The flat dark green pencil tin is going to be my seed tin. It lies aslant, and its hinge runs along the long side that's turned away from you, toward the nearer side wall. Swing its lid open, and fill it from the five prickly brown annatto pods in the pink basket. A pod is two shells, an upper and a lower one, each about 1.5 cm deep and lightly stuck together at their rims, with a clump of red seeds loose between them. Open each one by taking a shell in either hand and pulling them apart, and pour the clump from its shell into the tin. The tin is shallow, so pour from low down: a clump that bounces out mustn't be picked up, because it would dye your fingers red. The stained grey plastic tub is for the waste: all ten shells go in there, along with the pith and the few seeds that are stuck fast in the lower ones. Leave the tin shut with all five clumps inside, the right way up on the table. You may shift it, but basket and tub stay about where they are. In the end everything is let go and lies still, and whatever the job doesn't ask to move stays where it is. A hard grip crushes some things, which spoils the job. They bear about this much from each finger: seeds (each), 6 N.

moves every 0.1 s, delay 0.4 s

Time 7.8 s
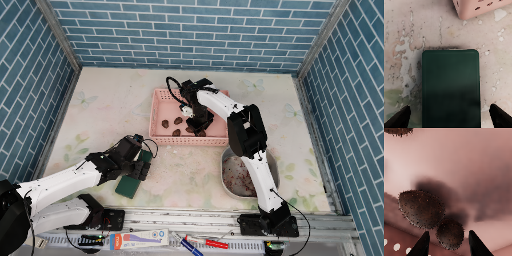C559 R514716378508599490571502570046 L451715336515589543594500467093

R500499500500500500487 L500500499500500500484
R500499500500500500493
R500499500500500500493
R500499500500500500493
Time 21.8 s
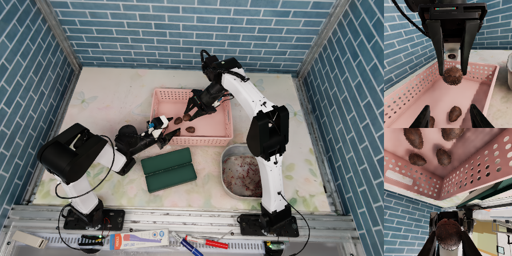C559 R501681371437573475555520419030 L489686367582503558556520420048

hold
L503500503499499500500
L506500506498499501500
L514498512
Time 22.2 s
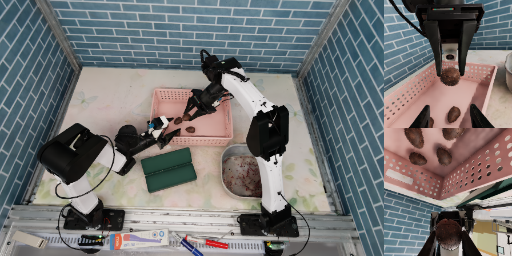C559 R501681371437573475555520419030 L490685366582503557555520419048

L519498517498498501500
L518501517498498501500
L514506515497497502500
L506509511496497502500
L502508509496497502500
L499508507497497502500
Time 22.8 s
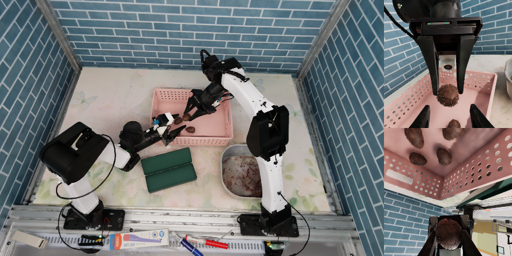C559 R501681371437573475555520419030 L496681369584499554553521418048

L498508506497497502500
L498508505497497502500
L498507505497497502500
L498507505497497502500
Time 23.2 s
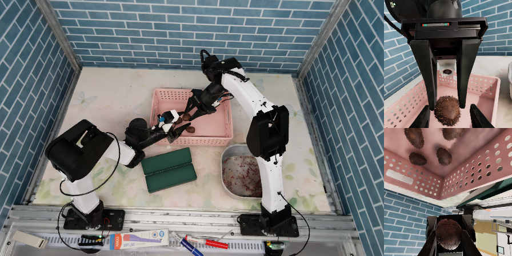C559 R501681371437573475555520419030 L499681371584500554553521418048

L498506504498497501500
L499504503
L499502502
hold
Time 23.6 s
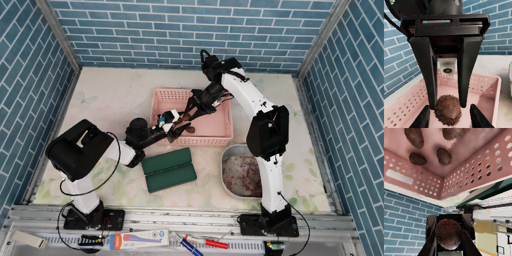C559 R501681371437573475555520419030 L499682371584501555553521418048

hold
hold
L501499499500500500474
L501499499500500500474
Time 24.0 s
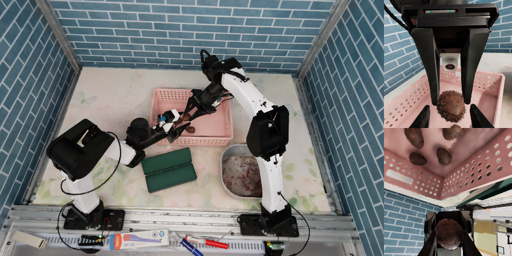C559 R501681371437573475555520419030 L498684372582503556555520419048

L500499499500500500486
L500498499501501500493
L500498499501501500493
L500498499501501500493
